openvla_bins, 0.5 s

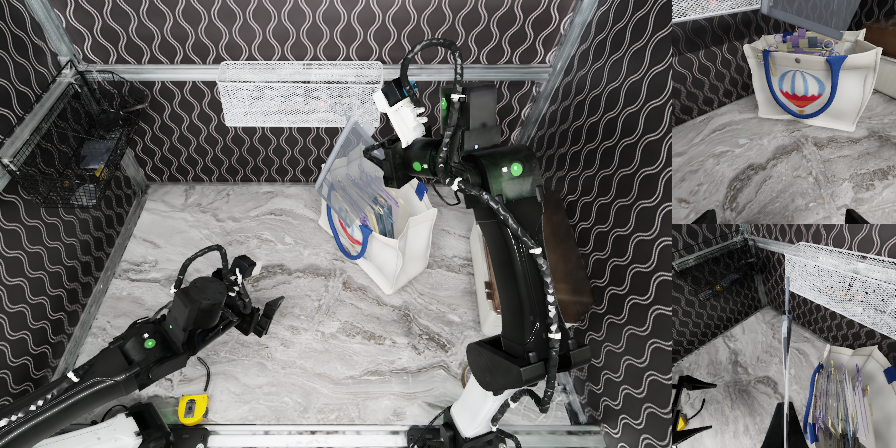R 59 -119 631, -68 -20 70, 70 -48 54, 2. L -152 129 760, 46 -29 84, 82 50 -27, 93. Camera 885, 0 -63 -78

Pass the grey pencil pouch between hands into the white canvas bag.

165 95 150 151 145 137 0 105 124 129 118 123 127 255
